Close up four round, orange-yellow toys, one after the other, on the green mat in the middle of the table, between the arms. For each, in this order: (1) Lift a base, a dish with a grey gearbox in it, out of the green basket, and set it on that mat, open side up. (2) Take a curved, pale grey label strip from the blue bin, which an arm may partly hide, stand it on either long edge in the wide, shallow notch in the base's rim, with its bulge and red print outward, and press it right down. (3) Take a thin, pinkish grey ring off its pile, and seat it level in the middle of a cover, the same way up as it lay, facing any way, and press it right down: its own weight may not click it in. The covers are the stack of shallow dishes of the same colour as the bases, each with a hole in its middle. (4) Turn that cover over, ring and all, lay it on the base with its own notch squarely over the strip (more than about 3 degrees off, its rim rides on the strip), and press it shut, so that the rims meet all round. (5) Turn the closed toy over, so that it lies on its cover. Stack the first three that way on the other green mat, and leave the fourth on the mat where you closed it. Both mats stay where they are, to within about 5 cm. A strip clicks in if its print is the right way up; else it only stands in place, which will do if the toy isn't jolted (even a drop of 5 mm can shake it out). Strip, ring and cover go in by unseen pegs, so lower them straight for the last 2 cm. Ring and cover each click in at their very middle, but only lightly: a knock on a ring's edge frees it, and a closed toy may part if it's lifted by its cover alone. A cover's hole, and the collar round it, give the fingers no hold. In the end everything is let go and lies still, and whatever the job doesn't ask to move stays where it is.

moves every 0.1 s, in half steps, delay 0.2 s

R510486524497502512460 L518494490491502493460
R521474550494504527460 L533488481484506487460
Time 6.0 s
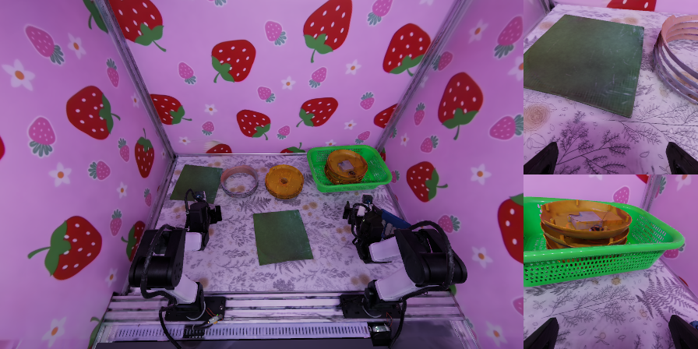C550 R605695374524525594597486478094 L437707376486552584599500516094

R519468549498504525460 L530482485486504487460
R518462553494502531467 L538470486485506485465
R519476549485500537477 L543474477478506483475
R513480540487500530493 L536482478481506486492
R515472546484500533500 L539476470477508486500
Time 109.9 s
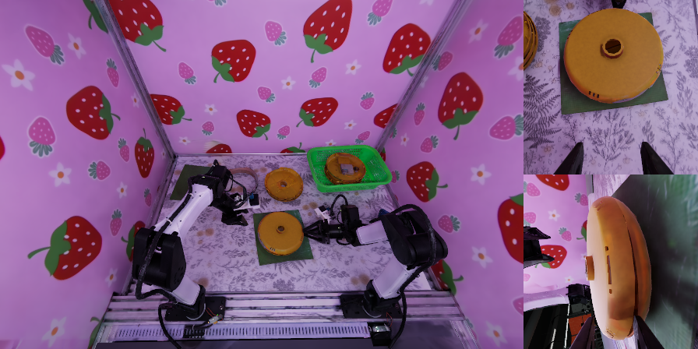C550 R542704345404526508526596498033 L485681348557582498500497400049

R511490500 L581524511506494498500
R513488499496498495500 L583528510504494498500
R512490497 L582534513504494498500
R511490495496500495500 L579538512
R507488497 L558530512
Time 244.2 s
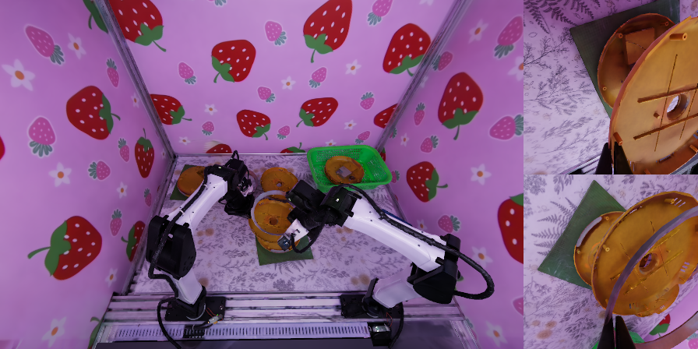C550 R528667333475594524432466565003 L488681350537593493591463483002

L514464498510502487498
L513466499510502487498
L511474500509502490498
L508486503506500493498
L505498507
L503502507
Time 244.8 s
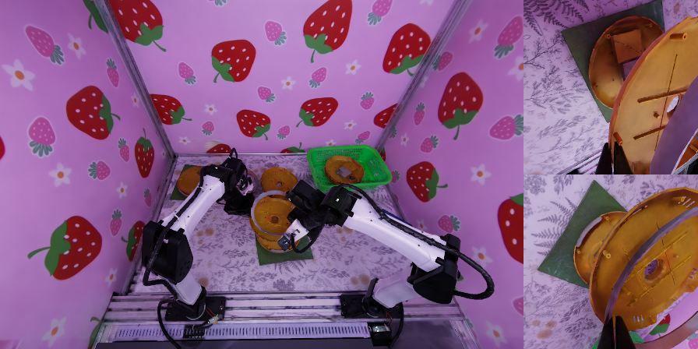C550 R528667333475594524432466565003 L489677349541591496589459481002

L502504504
L499504503
hold
L498504501
L497504499
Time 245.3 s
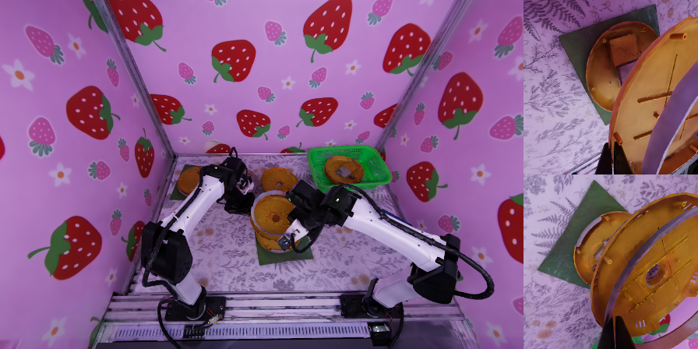C550 R528667333475594524432466565003 L490676349543590497588458480002

L497504499
L497504499
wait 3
R499502498501500497500
R497506499502500495500
R497510499501500493500
R497514499502500495500
R497516497
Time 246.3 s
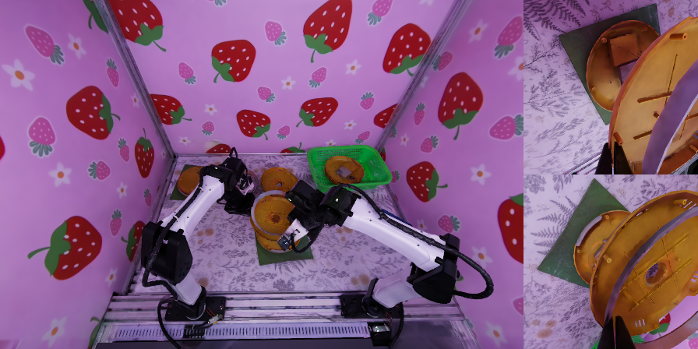C550 R528668333476594524432466565003 L490677349543590497588458480002

R498520494
R499526494
R503530492
R503522492
R503522492
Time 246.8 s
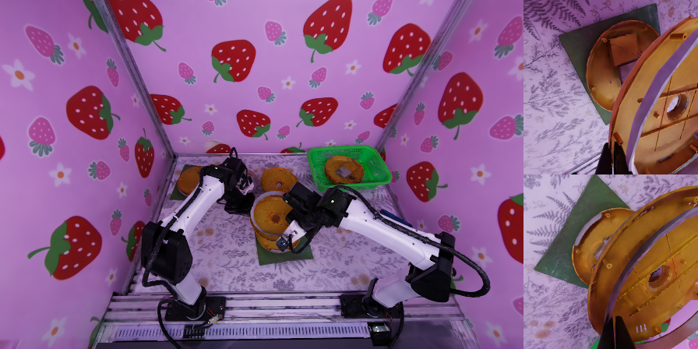C550 R527671334478594525431467564003 L490677349543590497588458480002

R506522493
R508520492 L503500497
R508514492 L505498496
R508512492 L505498496
R509510492 L505498496
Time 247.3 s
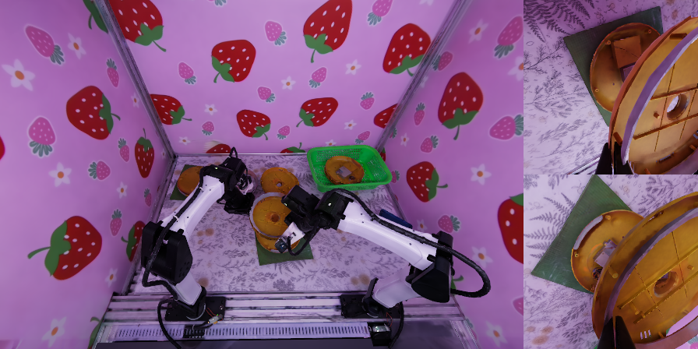C550 R526673334477594525431466564003 L489677350541591498589459481002

R509510492 L505498496
R511512491 L505498496
R511512491 L506498498
R509510492 L504498498
R507506495 L504496498
